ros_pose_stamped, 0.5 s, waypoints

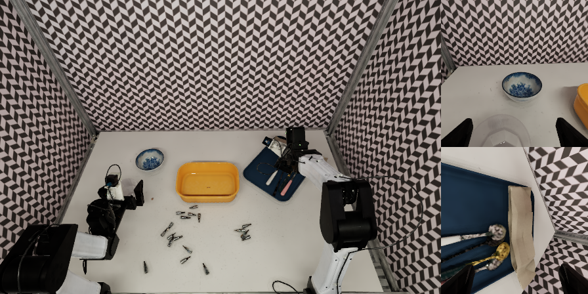R 506 -310 121, 68 -15 -72, 59 -48 65, 92. L 373 293 130, 99 -7 -15, -7 -100 1, 93. Camera -101 -35 882, 65 -1 -76, -1 -100 -1
right_pose: {position: {x: 0.5055, y: -0.3102, z: 0.1214}, orientation: {x: 0.813, y: 0.446, z: 0.282, w: 0.247}}
right_gripper: {position: 0.0918}
left_pose: {position: {x: 0.3734, y: 0.2931, z: 0.1298}, orientation: {x: 0.758, y: -0.026, z: 0.652, w: 0.027}}
left_gripper: {position: 0.0932}

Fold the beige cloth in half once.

right_pose: {position: {x: 0.5040, y: -0.3087, z: 0.1278}, orientation: {x: 0.810, y: 0.445, z: 0.288, w: 0.251}}
right_gripper: {position: 0.0928}
left_pose: {position: {x: 0.3735, y: 0.2931, z: 0.1299}, orientation: {x: 0.758, y: -0.026, z: 0.652, w: 0.027}}
